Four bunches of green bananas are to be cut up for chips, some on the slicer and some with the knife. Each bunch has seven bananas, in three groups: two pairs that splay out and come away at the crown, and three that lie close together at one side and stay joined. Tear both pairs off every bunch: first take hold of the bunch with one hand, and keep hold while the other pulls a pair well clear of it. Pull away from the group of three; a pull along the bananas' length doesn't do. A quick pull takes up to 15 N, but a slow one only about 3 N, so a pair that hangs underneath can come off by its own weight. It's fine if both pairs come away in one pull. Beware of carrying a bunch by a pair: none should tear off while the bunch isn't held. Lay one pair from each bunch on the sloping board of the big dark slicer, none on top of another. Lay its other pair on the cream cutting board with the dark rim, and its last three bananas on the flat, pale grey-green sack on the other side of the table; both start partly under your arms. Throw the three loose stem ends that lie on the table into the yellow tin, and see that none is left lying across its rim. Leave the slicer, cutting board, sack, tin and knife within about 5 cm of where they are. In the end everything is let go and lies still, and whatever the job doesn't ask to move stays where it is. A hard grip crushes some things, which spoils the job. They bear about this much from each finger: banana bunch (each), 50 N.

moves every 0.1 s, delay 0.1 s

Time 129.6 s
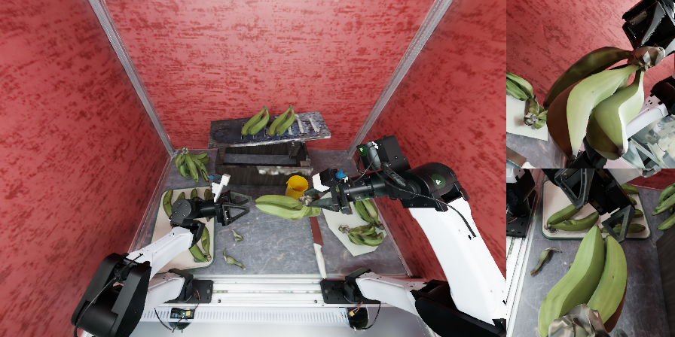C550 R537604309418557508498482598026 L499626317599485506494435424089

L500501502
hold
hold
L511499504499498499500
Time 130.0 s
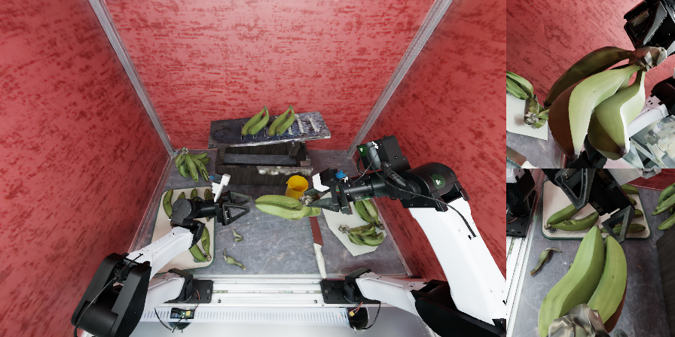C550 R537604309418557508498482598026 L499626317599485506495434425089

L522497507498497499500
L533494507498497498500
L537493508499497498500
L534495508499496498500
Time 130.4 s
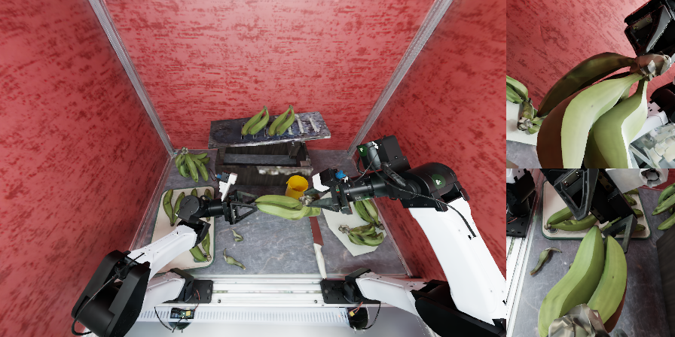C550 R537604309418557508498482598026 L507625317599484505493433426089

L530496507499497499500
L523496505
L519495503501498499500
L511497502502499499493
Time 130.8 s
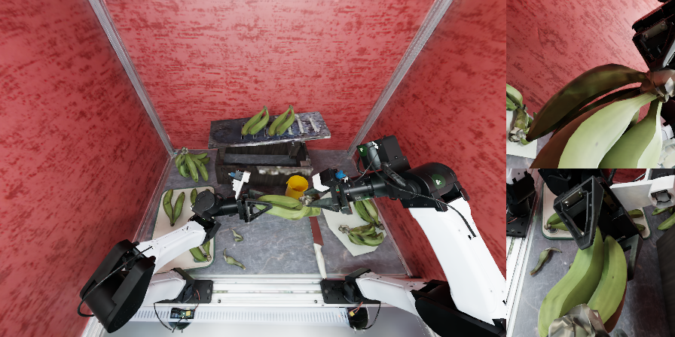C550 R537604309418557508498482598026 L516623318598483507493431428089

L505499501502499499493
L501499501502499500486
L500498499502500500486
L500498498502500500486
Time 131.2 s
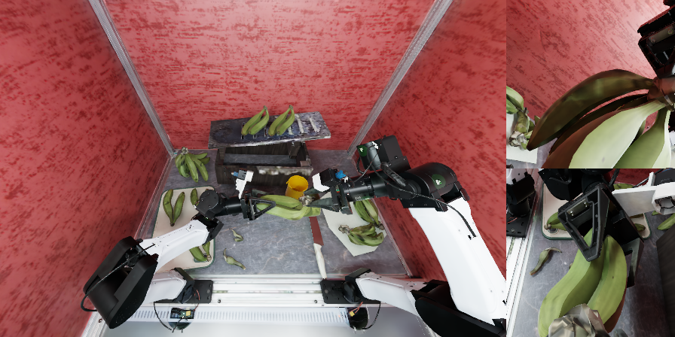C550 R537604309418557508498482598026 L518624319598483508494431428075

L500497498503501499486
L500497498503501499486
L499498498502500499486
L500498498502500499486
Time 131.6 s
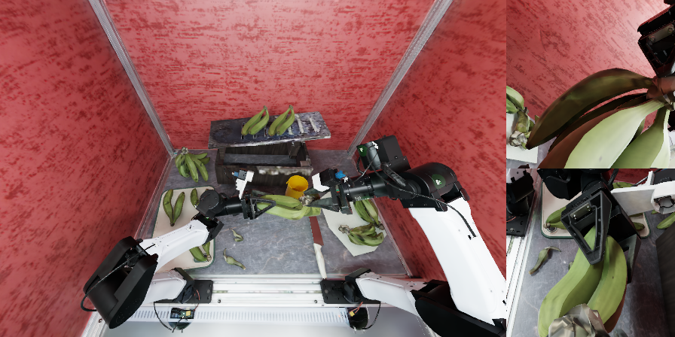C550 R537605309418557509498482598026 L519624319598483508494431428062

L500498498502500499486
L499498499502500499493
L499498499502500499493
L492495499502500499493
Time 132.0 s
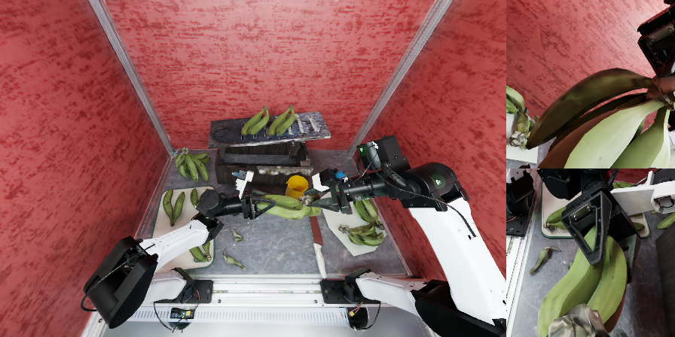C550 R537605309418557509498482598026 L519624319598483508494431428061

L484492499
L476489499
L470487500
R503502498 L469489500
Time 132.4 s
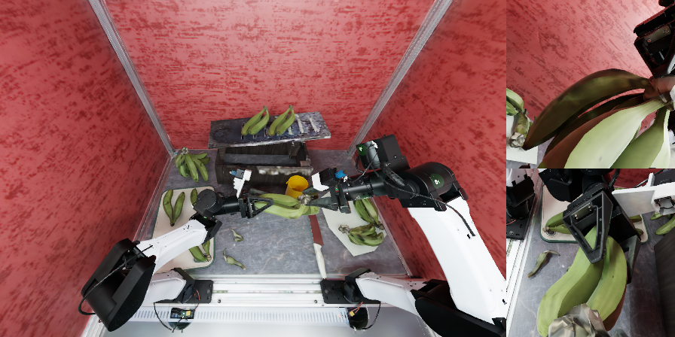C550 R536603309417555508496480598026 L516621319598482507493432427061

R505505498498502498490 L477494499
R504504498498502498490 L485493494499503500490
R503503499 L487491492499503500490
R502504500 L486489492
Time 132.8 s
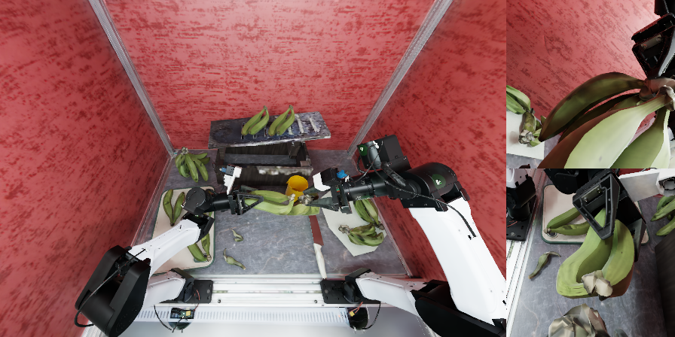C550 R536603309417555508497481598026 L509621321598484508495432426061

R501504502 L486488495
R501503502 L488490496
R501503502 L489491496
R501503502 L488490496
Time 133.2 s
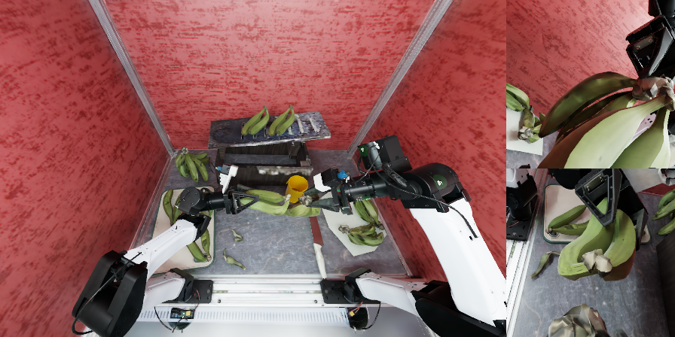C550 R537603308417555508497482598026 L506620321599484507494432426061

R500503502 L490490496
R500502502 L493490495
L495492495
L496492495
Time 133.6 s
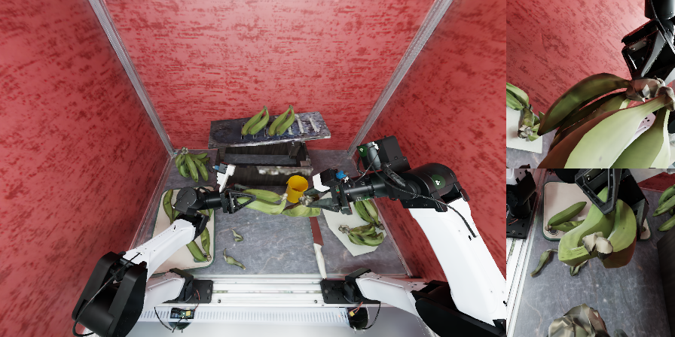C550 R537604309418556508498483598026 L504619321599484506494432427061

L496492496
L496493497
L497494498
L498498499
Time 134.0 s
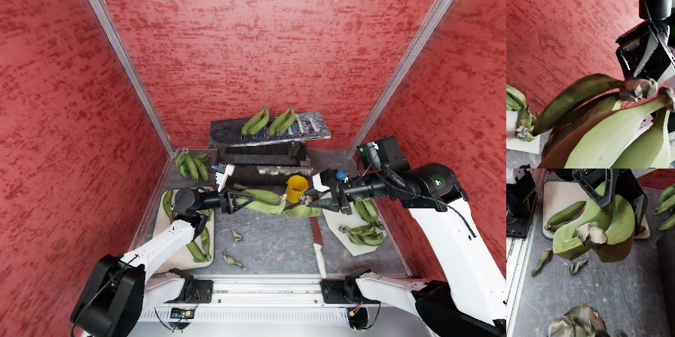C550 R537604309418556508498483598026 L503617320598483506493433426061

hold
hold
hold
hold
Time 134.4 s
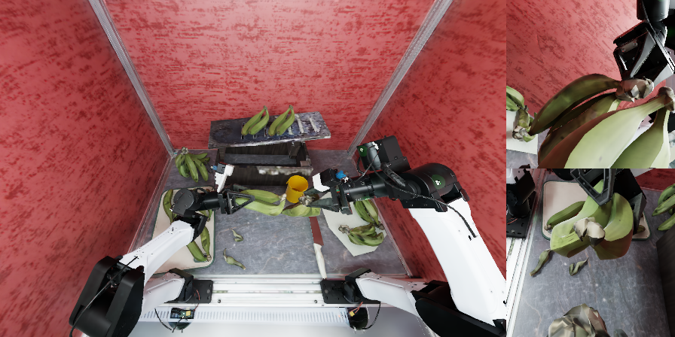C550 R537604309418556508498482598026 L503617320598483506493432427060

hold
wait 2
R504505504503503498490 L495498509500495500490
R508510507505507495490 L490497517499490501490
R514517512508512492490 L483494529498484502490
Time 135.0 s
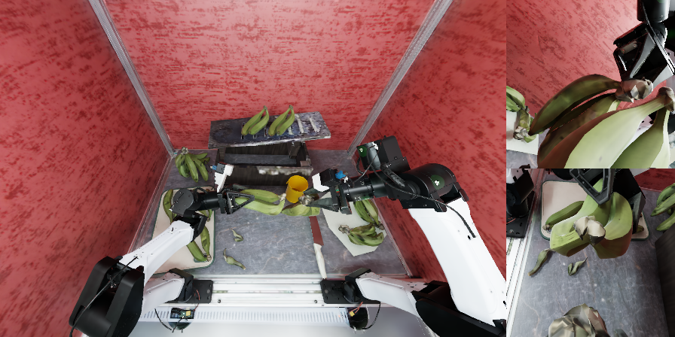C550 R537605309418557510499482598026 L502617321598483508494432427060

R519519516511515490490 L480493537497480503490
R515513515510513493490 L486494530497485503490
R516512519511513492490 L486492533497485504490
R516513523513515491490 L485492535497484505490
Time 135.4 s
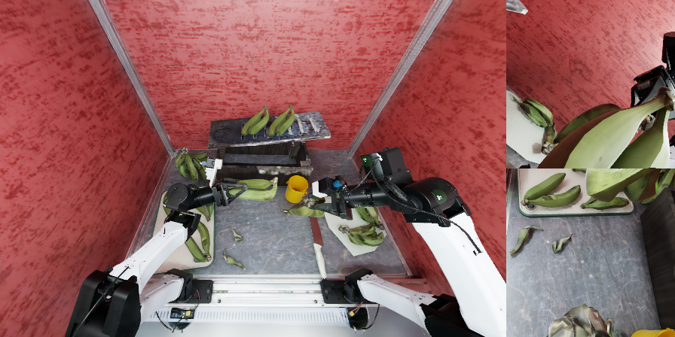C550 R542612311425562522508475597026 L496616329596485526508430429060

R515512522512514492490 L485491532499485504490
R518514523513515491490 L483489534499483504490
R519512525514516491490 L482489535499483505490
R517509524514515491490 L484488531499485505490
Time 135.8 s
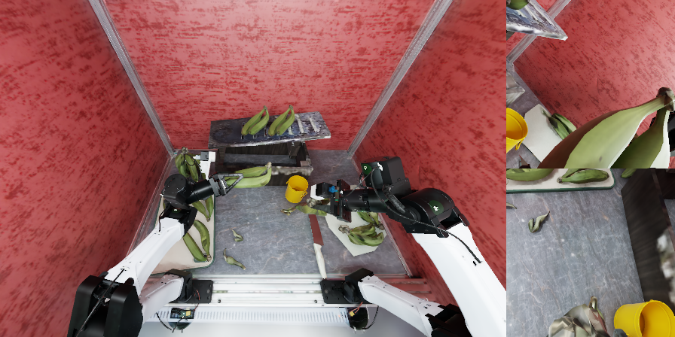C550 R546618315434566535517468593026 L490615340590491542523427435060

R519510525515516491490 L483487533500484506490
R521510528517517490490 L482490536498484506490
R520507526516516491490 L485493532498486506490
R521506528516517491490 L483493536498485506490
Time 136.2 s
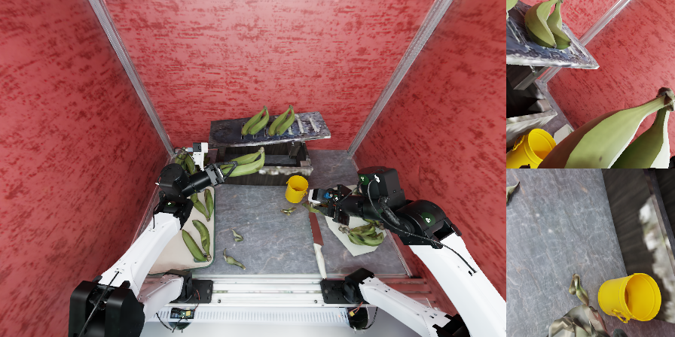C550 R551626318445568547524459588026 L484612350581495558537427442060

R522505531518518490490 L482494538497484506490
R520503529517517491490 L484493533498486506490
R522505530518518491490 L482491535498485506490
R525504532520519490490 L481489536499484507490
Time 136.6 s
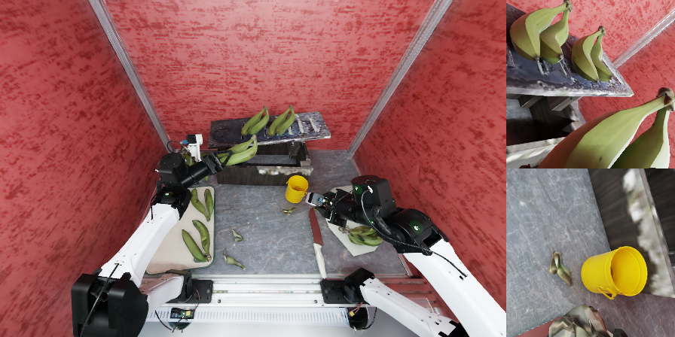C550 R555633322457569558529450581026 L478612360570503572550427454060

R523500530519518491490 L484489532499487506490
R525500531519519491490 L482489534499486507490
R526500532521521490490 L481489536499484507490
R523497529520519492490 L485488531500487506490
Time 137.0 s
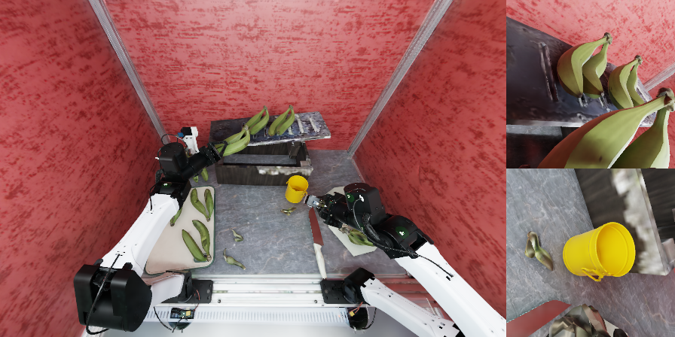C550 R559639326468567567533442574026 L472611369558509581560428465060

R526499529520520490490 L485488533499486507490
R528497532522522490490 L484489536498484508490
R525492528521520491490 L489488530500488507490
R528495527521522490490 L490492533499486507490
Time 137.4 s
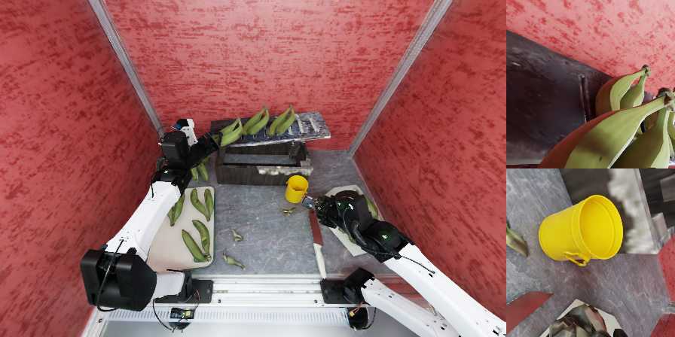C550 R564648331484562577536431563026 L464610381539517590571432482060

R530495528523524489490 L492496536497485508490
R533502528524527487490 L498499543496483510490
R536506526523529486490 L501502545495482511490
R536503522523530486490 L504511542495485510490
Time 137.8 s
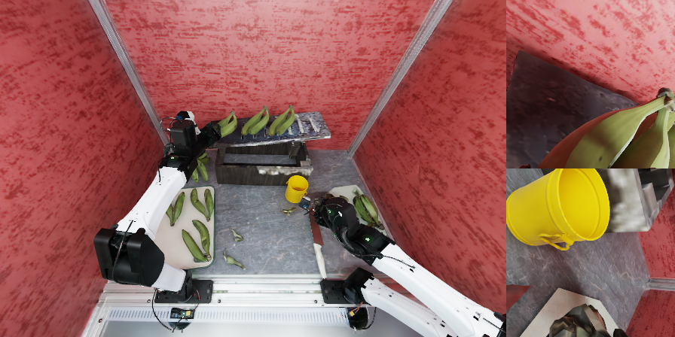C550 R569657336501553585536421549026 L460611392521525595578437499060

R537498518524531487490 L505516541496489509490
R531488514522526490490 L504513531498493506490
R533490509522527490490 L504511528500497504490
R534494506522529490490 L507507527503500502490
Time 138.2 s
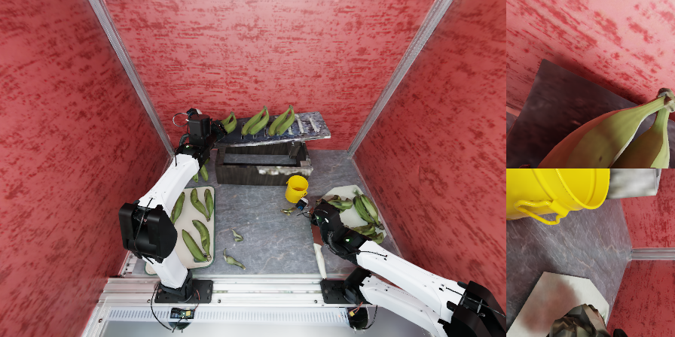C550 R574665340521543588534413534026 L460619403506534594582445515060

R533507502520529489490 L510501527505502501490
R532514498517527490490 L511504527504503500490
R526501497516522493490 L511505521503504500490
R521496498516518496490 L511505515502504501490
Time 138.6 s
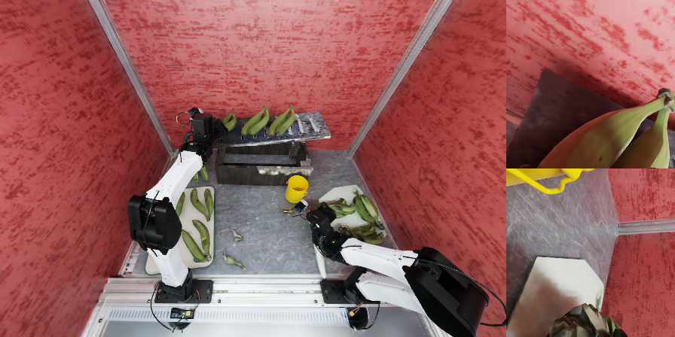C550 R580675341537533587530407522026 L460620409503532595582445516060

R517494499515515497490 L511505511501504501490
R516502498511513496490 L511505510501504501490
R516501495507512495490 L511505510501504501490
R516498495507512495490 L511505510501504501522
